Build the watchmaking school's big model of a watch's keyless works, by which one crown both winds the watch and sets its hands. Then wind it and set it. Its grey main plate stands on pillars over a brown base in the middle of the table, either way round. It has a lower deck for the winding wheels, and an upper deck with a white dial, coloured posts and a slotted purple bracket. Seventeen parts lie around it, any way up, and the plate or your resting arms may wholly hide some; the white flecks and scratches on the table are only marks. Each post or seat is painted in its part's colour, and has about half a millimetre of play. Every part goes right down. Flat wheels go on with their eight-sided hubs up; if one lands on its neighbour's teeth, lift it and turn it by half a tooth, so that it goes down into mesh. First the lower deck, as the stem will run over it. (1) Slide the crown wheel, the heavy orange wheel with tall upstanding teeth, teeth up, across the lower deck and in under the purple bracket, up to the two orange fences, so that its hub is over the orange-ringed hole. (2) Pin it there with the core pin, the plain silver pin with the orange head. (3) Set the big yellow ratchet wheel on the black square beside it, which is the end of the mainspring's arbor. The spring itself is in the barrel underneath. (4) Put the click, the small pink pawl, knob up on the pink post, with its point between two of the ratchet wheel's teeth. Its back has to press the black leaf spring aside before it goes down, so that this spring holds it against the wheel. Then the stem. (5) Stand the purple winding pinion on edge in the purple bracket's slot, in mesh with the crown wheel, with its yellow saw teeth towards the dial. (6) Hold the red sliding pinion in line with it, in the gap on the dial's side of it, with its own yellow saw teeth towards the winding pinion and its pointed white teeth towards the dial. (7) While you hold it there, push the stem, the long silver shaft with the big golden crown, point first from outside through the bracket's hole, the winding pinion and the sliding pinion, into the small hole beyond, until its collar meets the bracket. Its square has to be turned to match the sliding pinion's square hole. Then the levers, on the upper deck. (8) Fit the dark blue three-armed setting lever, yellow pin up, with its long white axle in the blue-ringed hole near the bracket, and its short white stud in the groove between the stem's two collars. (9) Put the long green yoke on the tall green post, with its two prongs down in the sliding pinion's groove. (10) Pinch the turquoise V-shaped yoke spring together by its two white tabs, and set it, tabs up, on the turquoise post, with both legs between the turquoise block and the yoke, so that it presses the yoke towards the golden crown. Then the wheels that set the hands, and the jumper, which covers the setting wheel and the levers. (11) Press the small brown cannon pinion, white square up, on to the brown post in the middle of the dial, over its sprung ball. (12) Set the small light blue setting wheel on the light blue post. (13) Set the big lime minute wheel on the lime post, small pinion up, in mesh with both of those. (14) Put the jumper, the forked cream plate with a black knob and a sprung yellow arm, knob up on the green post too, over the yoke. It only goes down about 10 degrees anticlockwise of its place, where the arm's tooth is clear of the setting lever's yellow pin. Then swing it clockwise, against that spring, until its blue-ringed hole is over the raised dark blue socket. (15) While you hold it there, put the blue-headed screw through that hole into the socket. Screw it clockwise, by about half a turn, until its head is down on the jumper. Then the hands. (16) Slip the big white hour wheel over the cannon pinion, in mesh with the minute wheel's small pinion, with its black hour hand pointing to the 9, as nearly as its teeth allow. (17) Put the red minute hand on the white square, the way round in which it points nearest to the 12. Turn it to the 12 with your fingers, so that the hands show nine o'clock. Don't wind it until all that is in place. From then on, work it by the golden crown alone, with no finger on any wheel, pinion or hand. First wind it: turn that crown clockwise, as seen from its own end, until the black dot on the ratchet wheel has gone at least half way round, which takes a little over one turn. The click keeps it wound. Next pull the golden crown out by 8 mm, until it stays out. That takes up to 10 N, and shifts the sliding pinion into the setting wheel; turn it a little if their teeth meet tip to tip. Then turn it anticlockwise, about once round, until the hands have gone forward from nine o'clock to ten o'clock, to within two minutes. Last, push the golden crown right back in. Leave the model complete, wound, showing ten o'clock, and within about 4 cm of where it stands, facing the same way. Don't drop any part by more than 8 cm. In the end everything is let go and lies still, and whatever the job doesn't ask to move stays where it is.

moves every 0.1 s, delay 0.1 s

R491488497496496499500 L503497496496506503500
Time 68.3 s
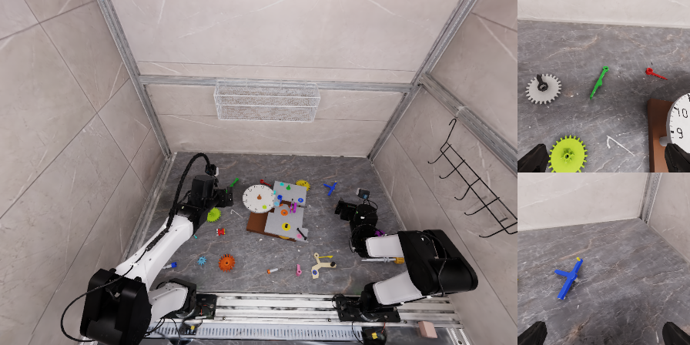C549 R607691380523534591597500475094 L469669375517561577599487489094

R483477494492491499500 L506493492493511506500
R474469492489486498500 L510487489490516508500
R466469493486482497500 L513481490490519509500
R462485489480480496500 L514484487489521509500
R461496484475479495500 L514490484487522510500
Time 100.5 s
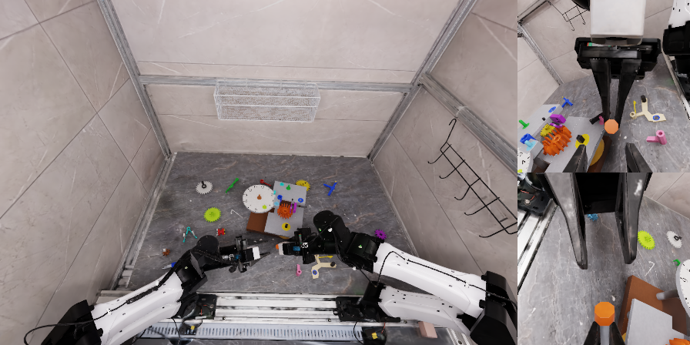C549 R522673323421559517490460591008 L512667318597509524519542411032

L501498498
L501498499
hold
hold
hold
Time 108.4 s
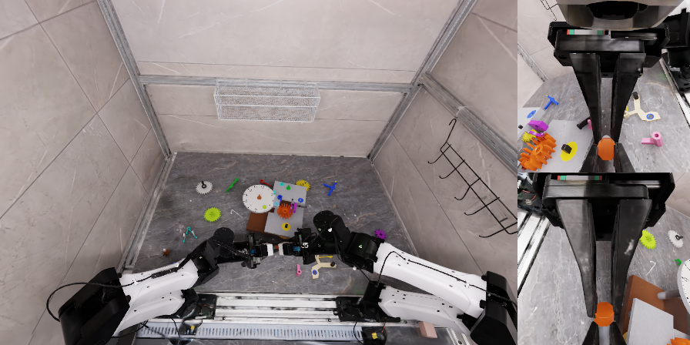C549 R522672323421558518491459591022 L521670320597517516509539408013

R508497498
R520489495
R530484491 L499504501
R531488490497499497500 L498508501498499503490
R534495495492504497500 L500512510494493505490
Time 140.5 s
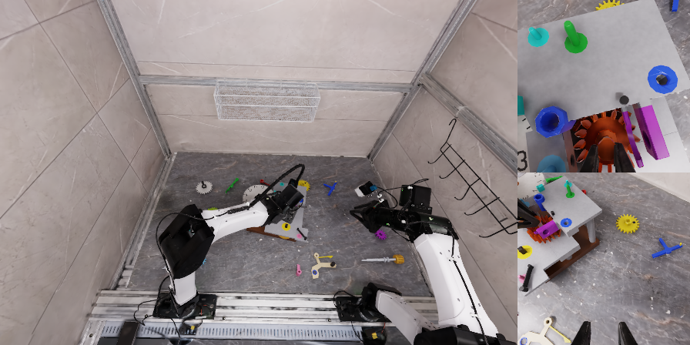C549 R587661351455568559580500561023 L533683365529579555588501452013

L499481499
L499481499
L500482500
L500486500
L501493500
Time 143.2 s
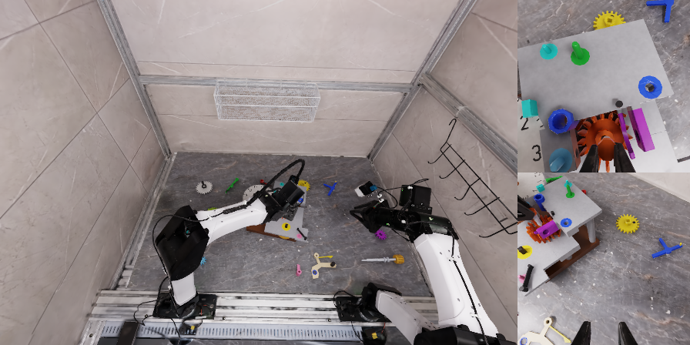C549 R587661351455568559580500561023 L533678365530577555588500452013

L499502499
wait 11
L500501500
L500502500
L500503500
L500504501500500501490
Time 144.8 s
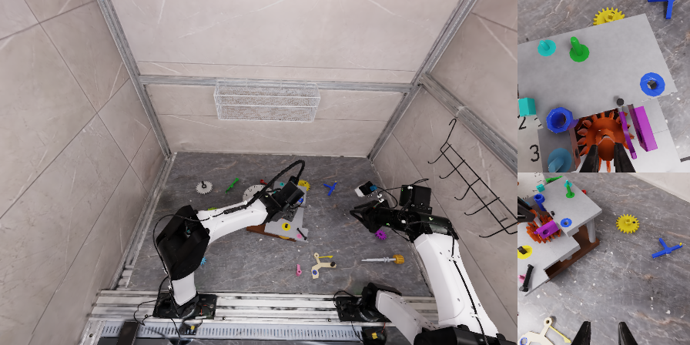C549 R587661351455568559580500561023 L533680365530578555588500452013

L501504501
L502504502
L502505502500500501490
L501503501
L501502501
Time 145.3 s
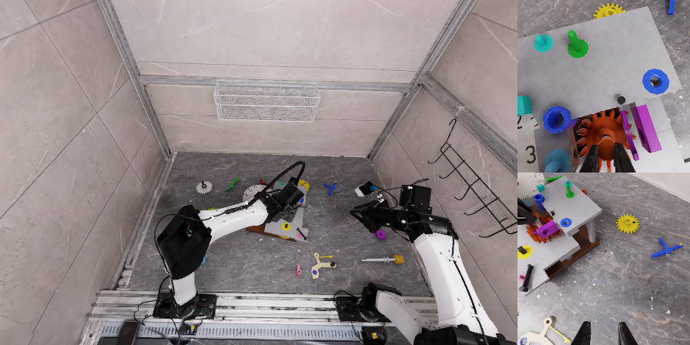C549 R587661351455568559580500561023 L533681365529579554588501452013

hold
hold
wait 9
L500503500501500499490
L500506500502501497490
L500511499502501498490
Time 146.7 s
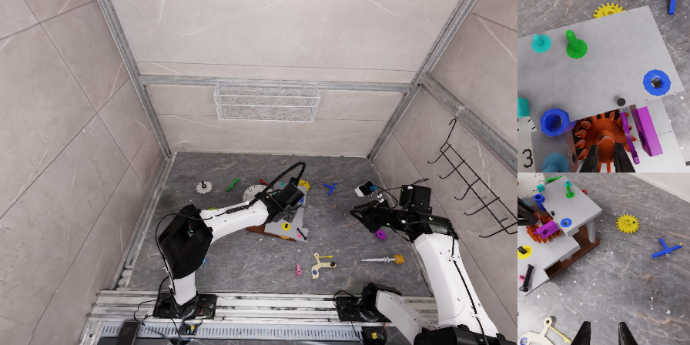C549 R587661351455568559580500561023 L533683365529578555588501452013

L500510500502501498490
L501506500
L501505501
L501505501
L501506501
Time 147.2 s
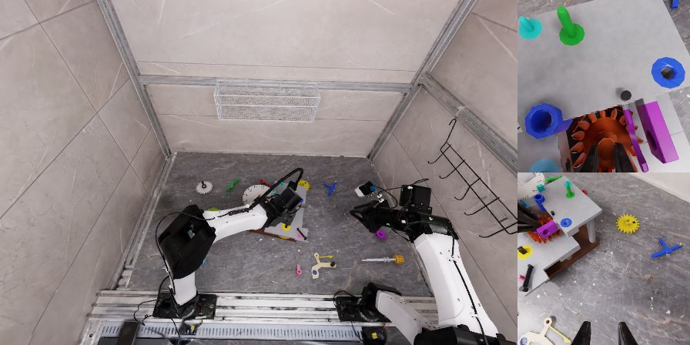C549 R587661351455568559580500561023 L533686365530577556587501451013

L501508500
L501508501
L500506501
L501505500
L500505500
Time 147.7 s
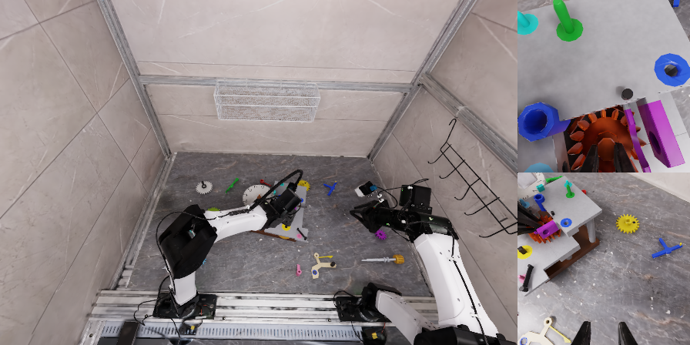C549 R587661351455568559580500561023 L533687365530577556587501451013

L500505500
L500505500
L500505500
L500505500
L500505500
L500505500
L500505500
L500505500
L500505500
L500505500
L500508500
L501510500
L501510500
L501510500
L500510500
L500510500
L501510500
L501510500
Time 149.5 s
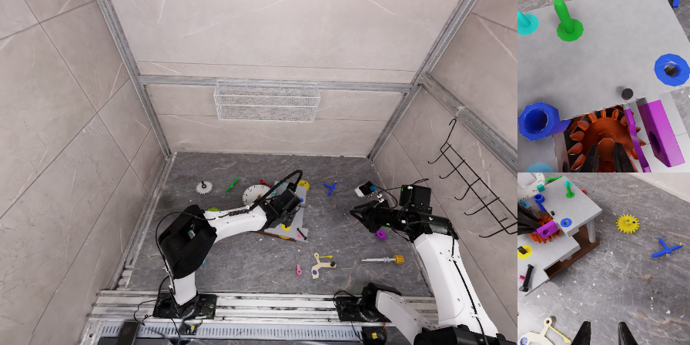C549 R587661351455568559580500561023 L533687365531577556587501451013

L500510500
L501510500
L501510500
L501510500
L501510500
L501510500
L500510500
L500504500
L500498500
L500492500
L500487500
L500481500
L500476500
L500472500
L500470500
L500474499
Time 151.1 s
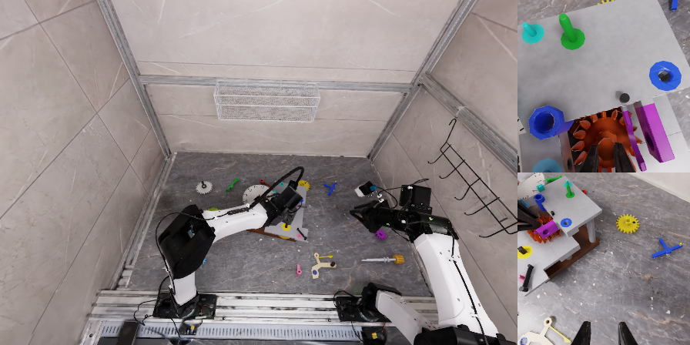C549 R587661351455568559580500561023 L533684365529578555587502451013

L499478499
L499481499
L499482499
L499482499
L499482499
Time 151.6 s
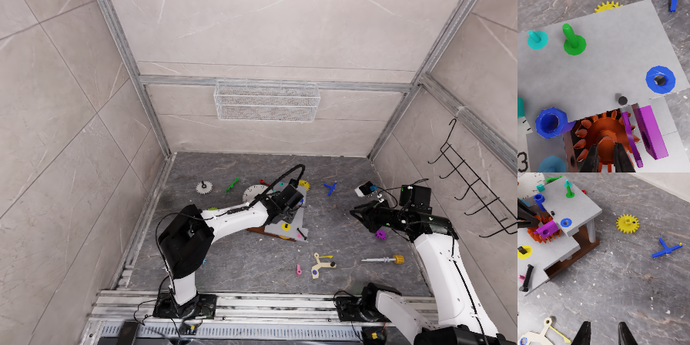C549 R587661351455568559580500561023 L533683365529578555587502451013

L499483499
L500487499
L500494500
hold
L500503500
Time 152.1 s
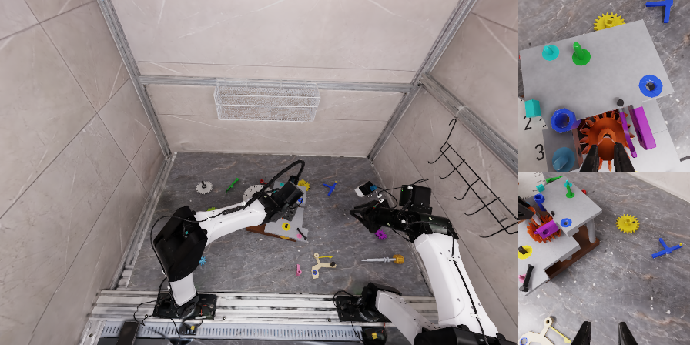C549 R587661351455568559580500561023 L533678365531577556587501451013

L501502500
L501502500
L501502500
L501502500
L501502500
L500502500
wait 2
L502502500
L504502499
L504502499
L504502499
L503504499
L503505500
L503507501499499501490
L503508501
L503510501
L502510500499499502490
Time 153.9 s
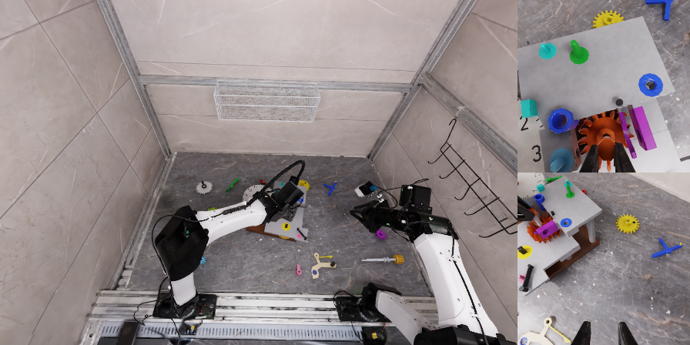C549 R587661351455568559580500561023 L533679365530577556587501451013

L502508500
L502506500
L502504500
L502504500
L501504500
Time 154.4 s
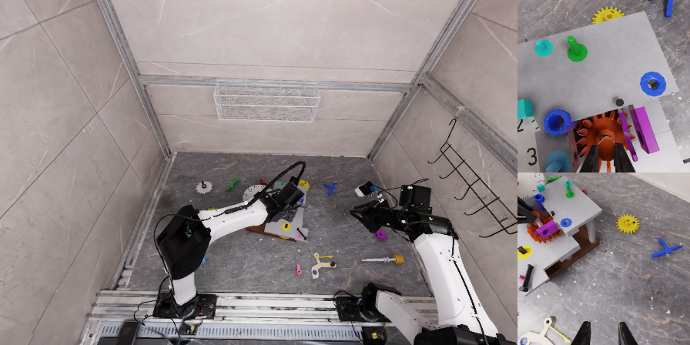C549 R587661351455568559580500561023 L533680365530578555587501451013

L501503499
hold
hold
hold
hold
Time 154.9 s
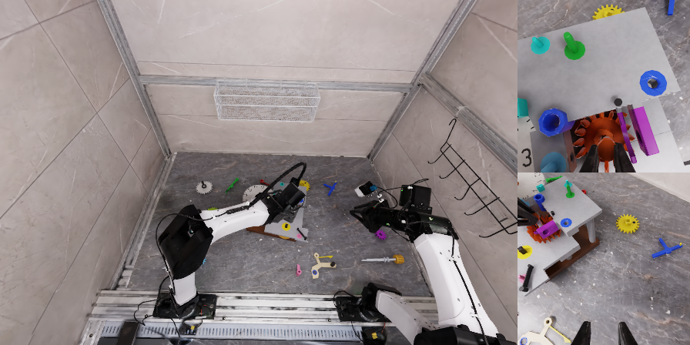C549 R587661351455568559580500561023 L534681365529578555588502452013

hold
L499504501501500498490
L497508501502500497490
L497512501502500497490
L495516499
L493519497
L491522495497500502490
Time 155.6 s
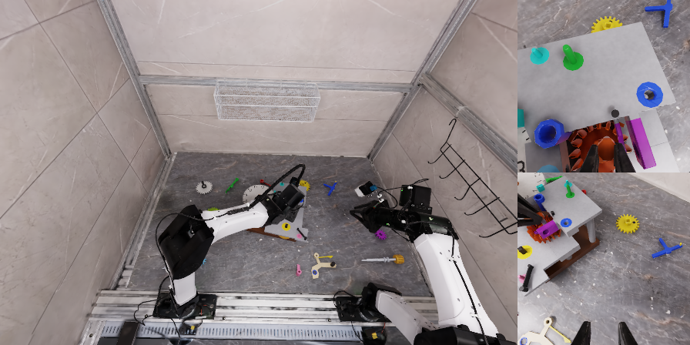C549 R587661351455568559580500561023 L535681367533574559588499452013

L491521495497500503490
L491522494497500503490
L490524494496500503490
L490524495496500503490
L490523495496500504490
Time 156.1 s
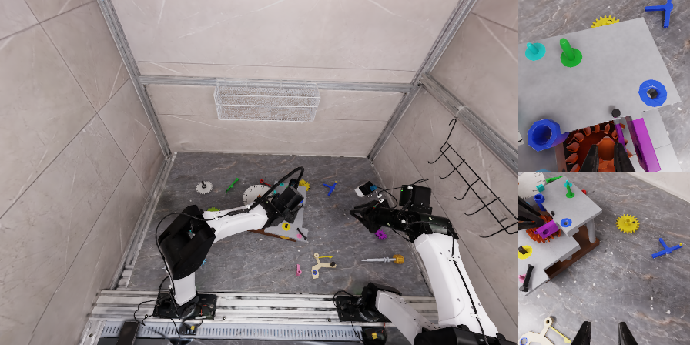C549 R587661351455568559580500561023 L535683367533573560588499452013

L490523494496501504490
L490523493496501504490
L490523493495501504490
L490523492495501505490
L490523492495501505490
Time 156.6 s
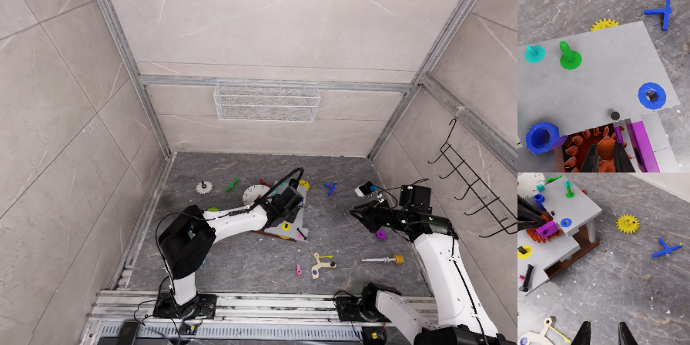C549 R587661351455568559580500561023 L536683367534572561588498453013

L490522492495501505490
L490522492494501505490
L490522491494501506490
L490522491494501506490
L490522491494501506490
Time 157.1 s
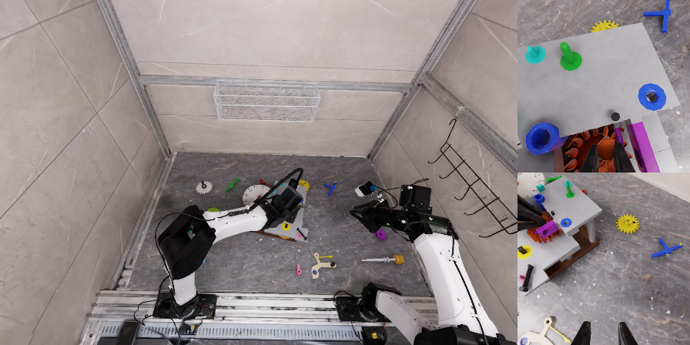C549 R587661351455568559580500561023 L536683367535571561588498453013

L490522491494501506490
L490522491494501506490
L500500500500500500490
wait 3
L499503500
L499506500
L500506500
L500506500
L499506500
L499506500
L500506500
L500505499
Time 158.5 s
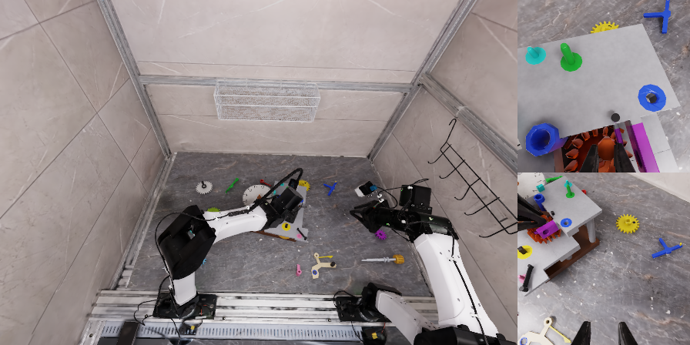C549 R587661351455568559580500561023 L536683368535571562588498453013

L499505499
L499505499
L499505499
L499505499
L499505499
L499505499
L499505499
L499501499
L499496499
L499492498
L499488498
L499484498
L499480499
L499480499
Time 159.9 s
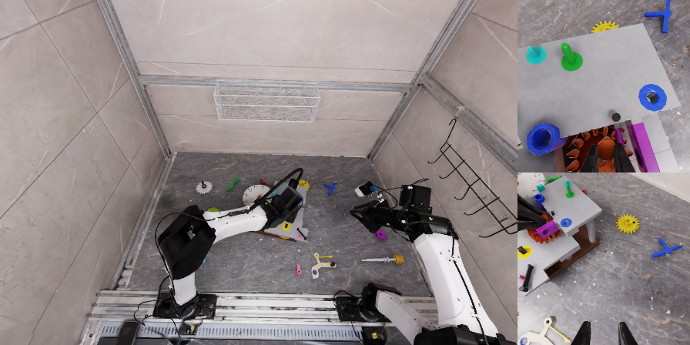C549 R587661351455568559580500561023 L535683367533572561588499453013

L501480500
L502480501
L502480501
L503480501
L503480501
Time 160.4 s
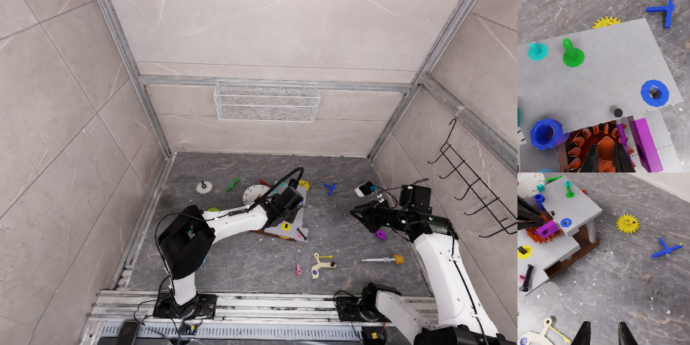C549 R587661351455568559580500561023 L535682367532573560588500453013

L503481502502500497490
L503483502502500497490
L503485502502500496490
L503486502503500496490
L503488502503500496490
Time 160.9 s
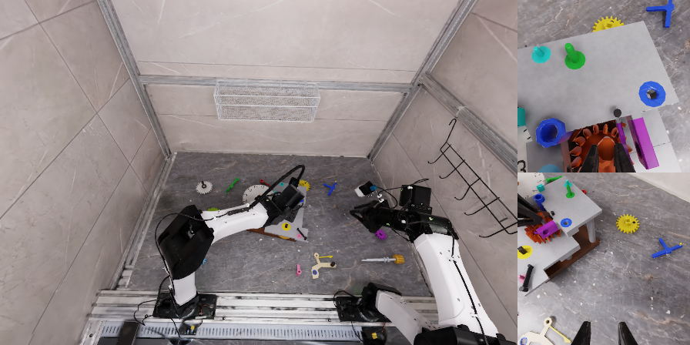C549 R587661351455568559580500561023 L535680367532573560588500453013

L503490502502500497490
L502494502
L502497502
L502498502
L502498502
